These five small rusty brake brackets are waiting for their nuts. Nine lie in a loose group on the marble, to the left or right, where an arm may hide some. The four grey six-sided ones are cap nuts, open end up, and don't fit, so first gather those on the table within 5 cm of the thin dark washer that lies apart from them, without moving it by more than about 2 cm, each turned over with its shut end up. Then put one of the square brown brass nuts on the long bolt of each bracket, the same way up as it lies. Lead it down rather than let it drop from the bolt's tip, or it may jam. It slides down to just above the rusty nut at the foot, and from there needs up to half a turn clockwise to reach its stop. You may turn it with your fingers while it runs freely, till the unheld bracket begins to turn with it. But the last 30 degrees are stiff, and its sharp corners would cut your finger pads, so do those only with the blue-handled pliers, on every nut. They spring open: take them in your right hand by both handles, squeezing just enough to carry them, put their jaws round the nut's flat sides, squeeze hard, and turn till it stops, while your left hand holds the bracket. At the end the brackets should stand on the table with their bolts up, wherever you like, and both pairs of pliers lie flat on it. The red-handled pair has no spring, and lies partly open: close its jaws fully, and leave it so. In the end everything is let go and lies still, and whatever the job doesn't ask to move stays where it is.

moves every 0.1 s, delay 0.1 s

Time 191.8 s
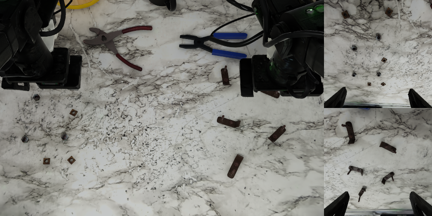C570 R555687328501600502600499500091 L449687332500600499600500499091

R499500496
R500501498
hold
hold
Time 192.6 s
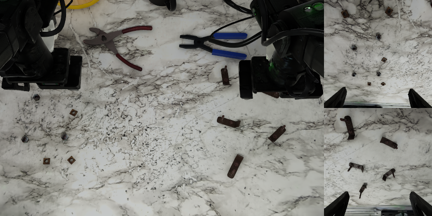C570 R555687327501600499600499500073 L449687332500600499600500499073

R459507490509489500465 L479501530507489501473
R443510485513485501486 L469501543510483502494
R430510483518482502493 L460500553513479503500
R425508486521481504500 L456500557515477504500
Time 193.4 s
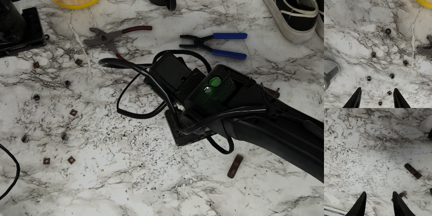C570 R511693312491597521591500542039 L431689358495599516595499532047

R419516494520484510500 L481498521507490503500
R416512494520484513500 L487497513505494503500
R413505499519485515500 L490497508504496502500
R412500503519486517500 L491497506503497502500
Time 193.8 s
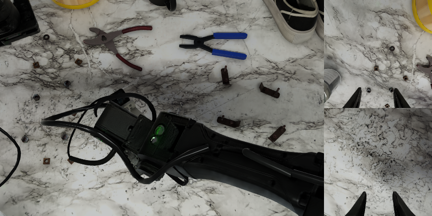C570 R487702304480593530581499559039 L429689361493598519592499538047

R419500515516490515500 L491497506503498502500
R428502523513493512500 L491498505503498502500
R436503530510497509500 L492498505502498502500
R442504532509499507500 L494498503
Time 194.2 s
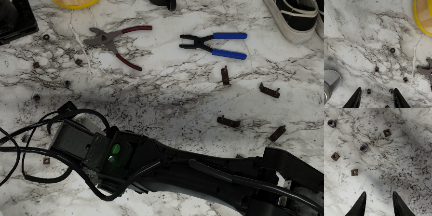C570 R463706307467588535575502566039 L427689362492598521592499540047

R453505529507499505500 L497499502
R464506526506500503500
R481507519505500500500
R492508513504500499500
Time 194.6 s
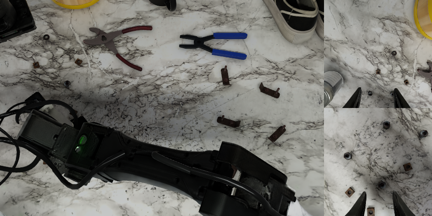C570 R449709313462585537574504567039 L427688363491597521592500540047

R501508510503500497500
R502507509503500498500
R501507510504500498500
R501507510504500498500
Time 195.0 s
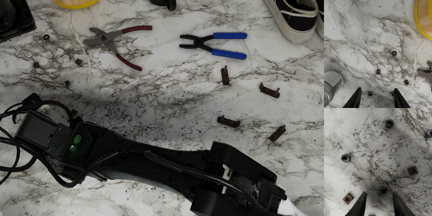C570 R449711312464586536574503567039 L427688363491597521592500540047

R501507510504501499500
R501505510504501499500
R500502510504501500500
R500501510504501500500
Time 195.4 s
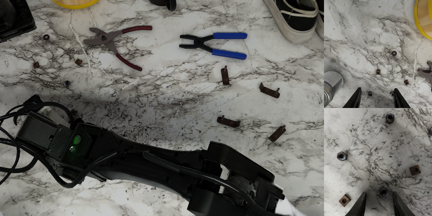C570 R449713312465586536574502567039 L427688363491597521592500540047

R500500510504501500500
R500500510504501500500
R500500510504501500500
R499500509503500500500
R498499508
R498497507
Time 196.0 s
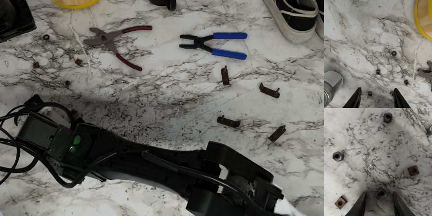C570 R450714314466586538574500567039 L427688363491597521592500540047

R498498505
R498498502
R498499499
R499499499
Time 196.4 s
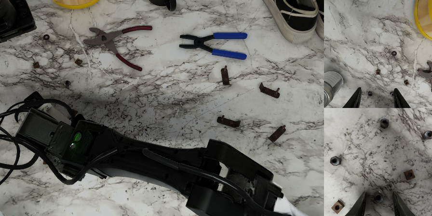C570 R449713315466585539574499567039 L427688363491597521592500540047

hold
hold
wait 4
R500500499500500500461
R500500499500500500461
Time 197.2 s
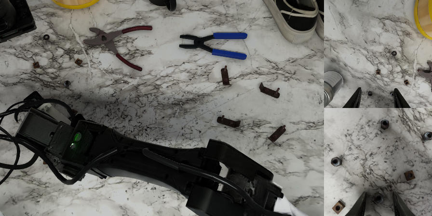C570 R449713315465585539574499567016 L427688363491597521592500540047

R500500499500500500484
R500500499500500500488
R500500499500500500488
R500500499500500500488
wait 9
R502496499
R502492499
R515483493
R527474488
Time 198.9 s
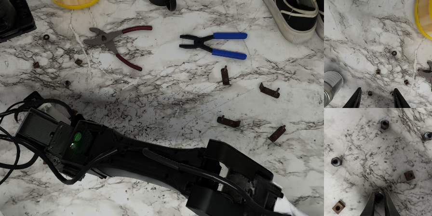C570 R450713315465585539574500567013 L427688363491597521592500540047

R547467480499501501490 L508499497505504498500
R555460477499502504490 L516498495509507496500
R549457487495506515490 L537496489521516492500
R536456499490509526490 L554484489534525488500
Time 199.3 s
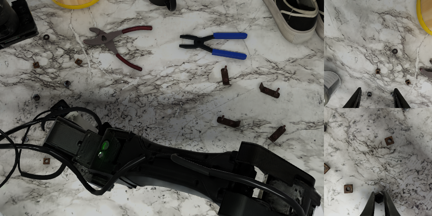C570 R470708307469588537575498566013 L429693359495597522592496538047

R522462516483514537490 L571473492547533485500
R516467529477518545490 L581465502555538483500
R510467534473517550490 L583465507558541483500
R505463532471514554490 L584464507559542484500
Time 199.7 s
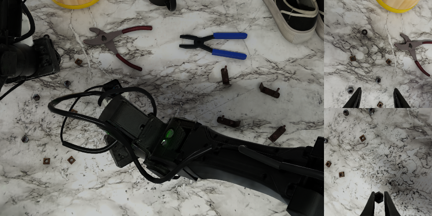C570 R483703316449580531582534546013 L449693348521582553596473503047

R503455533472508558490 L584461504561542485500
R504448534473504560490 L584455500563543485500
R509442538475497560490 L584447497566542485500
R513440540477490559490 L585446492568543486500
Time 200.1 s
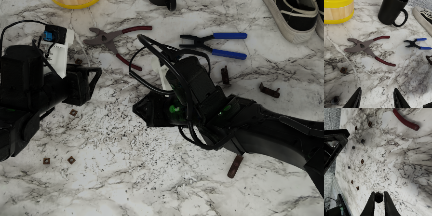C570 R491697331418552524556581516013 L470693346553551568585468457047

R518447538481482551490 L580451487563539487500
R522453532484477544490 L575452483560536488500
R515452520492476534490 L562451487550528490500
R510452510498478526490 L547452491541519492500
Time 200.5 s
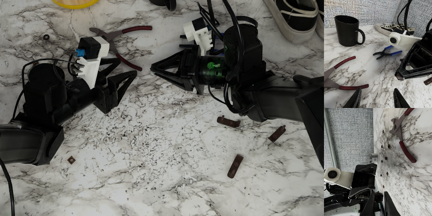C570 R500690349402514513514599498013 L490693345577522560564483425047

R504463496502482515490 L533451499531511493500
R500475490502486509490 L524456504523506494500
R499486490502491504490 L517470503516504496500
R499493493501494502490 L513482499510503498500
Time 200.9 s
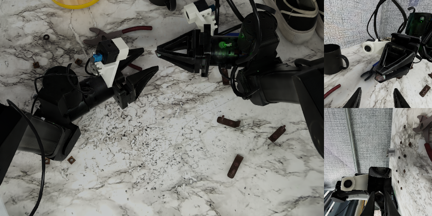C570 R500681349400501501501600499013 L498683347582505557557495418047

R499496496501496501490 L509489497508502499500
R499497497501496501490 L507489495507501499500
R499497499502497501490 L505489495507501499500
L505488495507501499500
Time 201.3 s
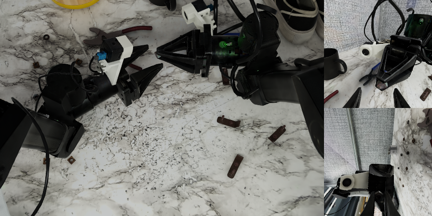C570 R500680348400500498500600500013 L500683347583505556556496417047

L504488496507501499500
L504488496507501499500
L503489496506501499500
L501492497505501499500
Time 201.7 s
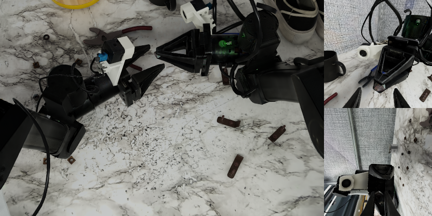C570 R500680347400500496500600500013 L501682346583502555555498417047

L500495498
L500498499
hold
L500502499
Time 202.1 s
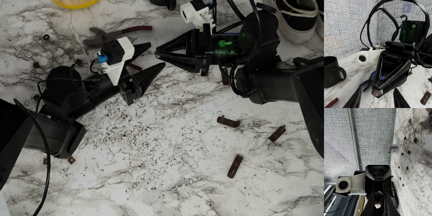C570 R500680347400500496500600501013 L501680346583499555555501417047

L500503499
L500503499
L500502499
L499503499
L499503499
L499502499
L500501500
hold
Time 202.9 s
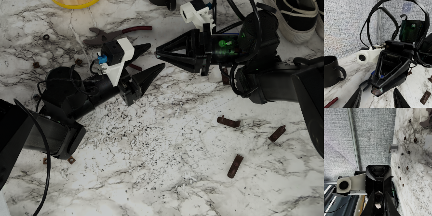C570 R500680347400500496500600501013 L500680346583500555555501417047

hold
L500501500499500500460
L500501500499500500460
L500501500499500500480
L500501500499500500493
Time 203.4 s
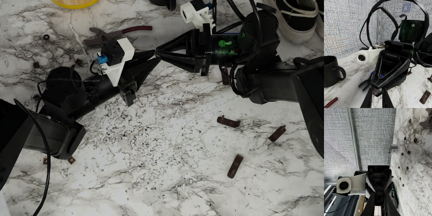C570 R500680347400500497500600501013 L501680346584500555555501416014

L500501500499500500493
L500501500499500500493
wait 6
R500500499500500500524
R500500499500500500524
R500500500500500500519
